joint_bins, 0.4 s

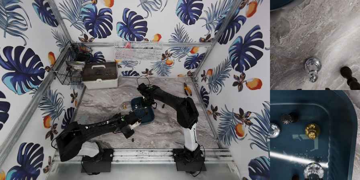R joints 40 119 98 -59 5 26, 349 -34 89, 18 4 -98, 23 -97 0, 11. L joints -56 77 44 -45 0 0, 142 100 63, 11 -16 -98, -82 -57 0, 28. Camera -127 58 887, 62 0 -78, 0 -100 0

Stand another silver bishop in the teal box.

128 134 112 150 128 128 18 128 139 120 146 128 128 76
